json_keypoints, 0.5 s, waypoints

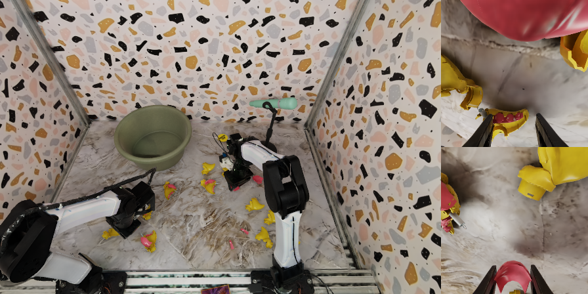R 343 -167 37, -7 11 -99, 54 -83 -13, 36. L 175 253 25, 6 33 -94, -58 -75 -31, 45. Camera -161 -72 876, 65 -4 -76, -2 -100 3
{"right": {"points": [351.6, -180.2, 156.4, 327.9, -143.3, 41.2, 357.9, -189.9, 33.7]}, "left": {"points": [167.3, 213.2, 137.9, 155.9, 228.9, 15.1, 193.6, 277.9, 35.0]}}

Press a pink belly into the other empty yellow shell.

{"right": {"points": [323.0, -91.0, 155.2, 273.6, -6.1, 85.5, 282.6, -15.7, 70.4]}, "left": {"points": [170.6, 170.4, 199.5, 172.5, 142.4, 76.7, 229.2, 192.0, 90.1]}}
